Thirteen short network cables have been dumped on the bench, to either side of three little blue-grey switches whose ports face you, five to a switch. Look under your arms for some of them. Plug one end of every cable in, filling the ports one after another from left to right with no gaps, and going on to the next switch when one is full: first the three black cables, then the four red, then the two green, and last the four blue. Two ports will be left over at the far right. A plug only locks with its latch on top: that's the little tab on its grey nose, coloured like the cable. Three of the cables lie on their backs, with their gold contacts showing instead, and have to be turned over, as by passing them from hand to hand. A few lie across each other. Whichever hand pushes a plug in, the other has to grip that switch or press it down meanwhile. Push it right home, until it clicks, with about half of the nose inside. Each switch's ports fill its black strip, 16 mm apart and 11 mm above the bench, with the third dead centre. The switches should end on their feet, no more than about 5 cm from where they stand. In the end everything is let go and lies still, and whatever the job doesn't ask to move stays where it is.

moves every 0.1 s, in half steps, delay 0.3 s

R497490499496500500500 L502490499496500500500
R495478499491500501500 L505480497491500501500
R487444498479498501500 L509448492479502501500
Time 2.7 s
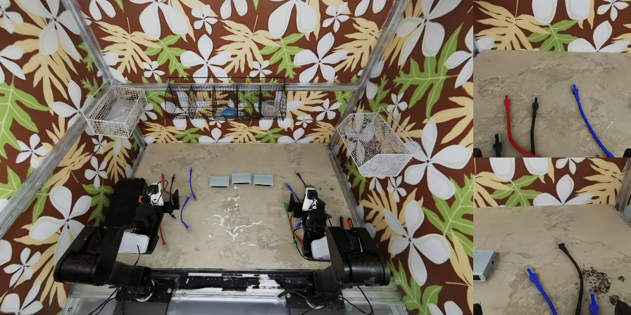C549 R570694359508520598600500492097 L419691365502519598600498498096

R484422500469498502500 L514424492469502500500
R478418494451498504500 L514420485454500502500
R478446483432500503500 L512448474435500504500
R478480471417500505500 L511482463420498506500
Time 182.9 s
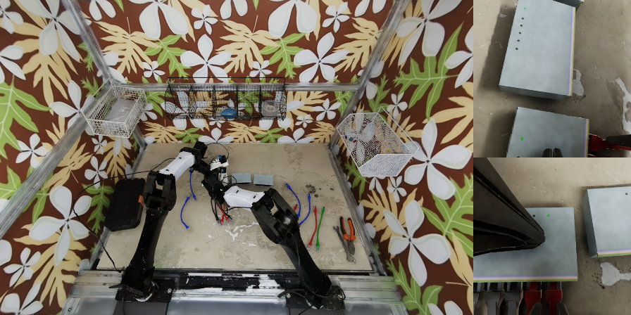C549 R482716380501575566600501498013 L479714392571569489512472405000

R596486447492516498512 L522418510515504479500
R600496449492518498507 L525418511515504479500
R576494464493514500500 L525418511515504479500
R573488466497514502500 L526418512516504476500
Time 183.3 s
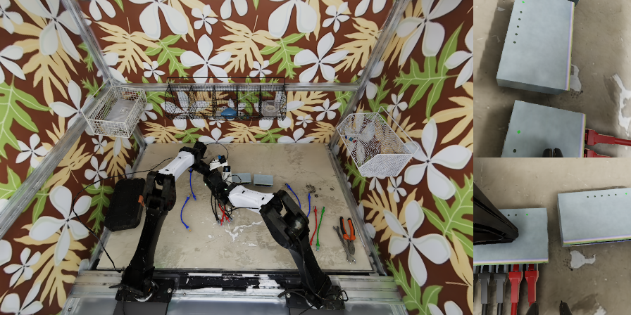C549 R489709376504575566600500495021 L479714392571570488512471405000

R575486462498514504500 L528418516515502475500
R593490453495516503500 L531420516514502473500
R578488463495514503500 L530420515514504473500
R577488465497514502500 L533420513513504471500
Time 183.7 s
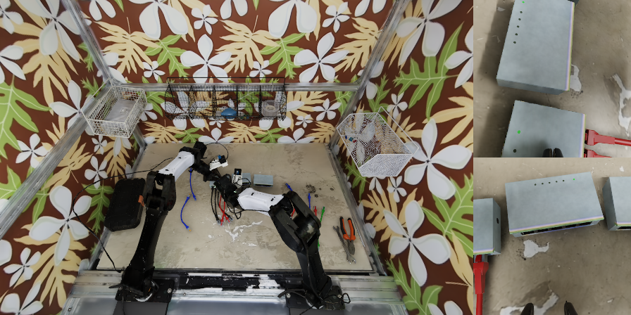C549 R501709372509576564599499487024 L479714392571570488512471405000

R579492460497514502500 L536422513512504469500
R593496449494516501500 L539422514512504469500
R577494457494514501500 L538424512512504469500
R576494459497514502500 L540426513511504468500
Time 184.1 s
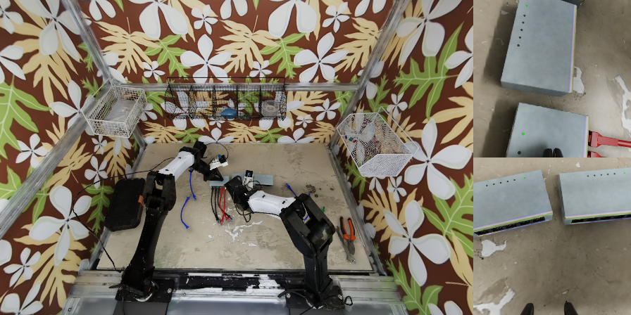C549 R512708369513576564598500480024 L479713393571569489512473405000

R579498457496514500500 L542428512509504469500
R592502447493516500500 L543430509508506467500
R577500457494514501500 L542434508508506470500
R575498458494514501500 L540436509508506470500
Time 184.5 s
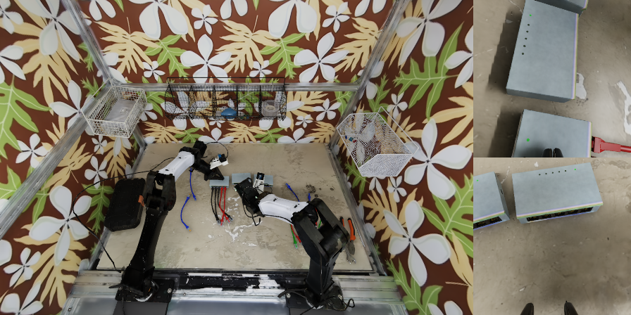C549 R522708365517575563596500473024 L480713394573568491512474404000

R577502454494514501500 L540438509508506470500
R591506446493514500500 L541438510508506467500
R573506451493512500500 L540438509508506470500
R570504453494510501500 L540438509508506470500
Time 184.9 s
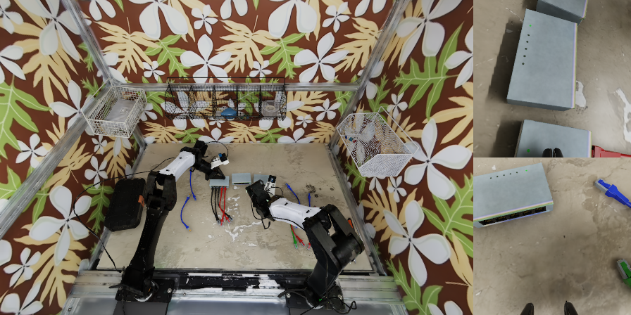C549 R535707361523575562594500465024 L482712394575566491512473404000

R568506454494508501500 L540438509508506470500
R574508449491508501500 L540436509509506469500
R565510452489506502500 L538436510509506469500
R544516457489502502500 L539436507509506469500
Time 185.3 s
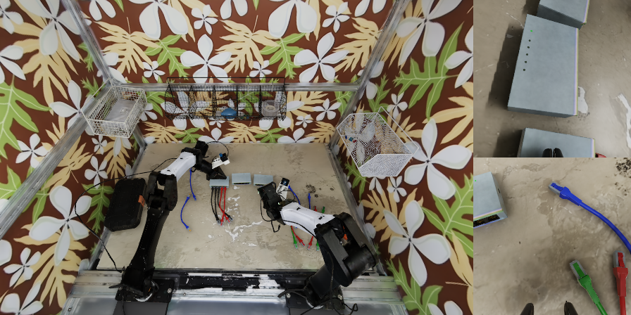C549 R547707358528574561590501457024 L483713395576564491511473404000

R534524459489498502500 L538438505507506468500
R529526459488498503500 L537442503505506469500
R524524462489498504500 L536444502504506472500
R515518467491498505500 L533448501504508472500
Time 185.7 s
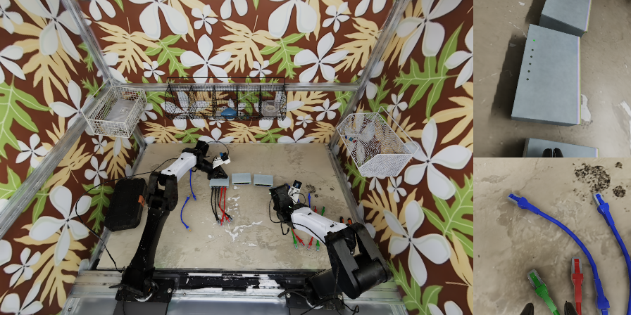C549 R558706354533573559587501450024 L485712396578562492511474404000

R508522470491496505500 L535446500504508472500
R503528470490494503500 L536444502506508471500
R500532469489494504500 L537438503508508470500
R499532471489494504500 L536434506508508470500
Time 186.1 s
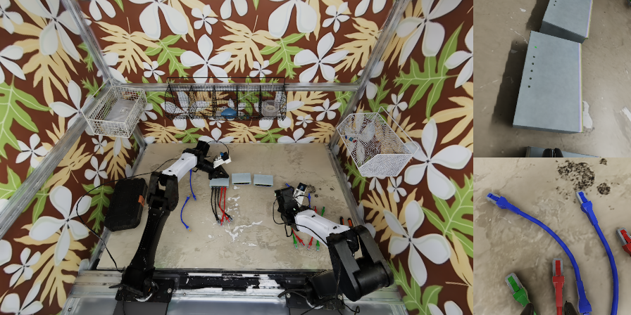C549 R562708353535574558585500448024 L486713396580560492510473404000

R497530472489494504500 L535436504508508470500
R497530472488494503500 L534438503506508471500
R499530471486494504500 L532436502507508473500
R498530469485494502500 L530436503507508473500
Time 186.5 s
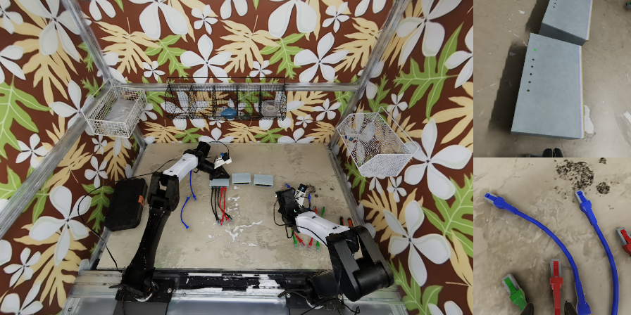C549 R563709353535573559585501448024 L487713397581558491510472404000

R499530468485496502500 L529436501508508474500
R498530466485496502500 L527436502508508474500
R499524471485496502500 L527436502508506474500
R499516479489496502500 L524438502507506477500
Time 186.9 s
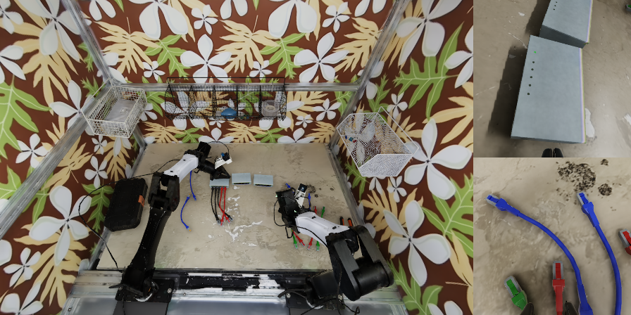C549 R563709353534573560586502448024 L488713397581557491509472405000

R499506487494498501500 L519446500507506480500
R500502493 L512454497505506485500
R501498497 L508460498504504491500
R501494502 L504466500503502493500
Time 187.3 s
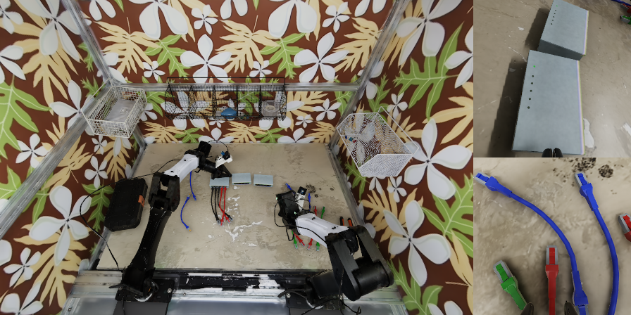C549 R562713350532576556586500450024 L490711397584553491507473404000

R501494502 L502474499
R502494503 L500482500
R501494502 L499490498
R501498502 L497500499
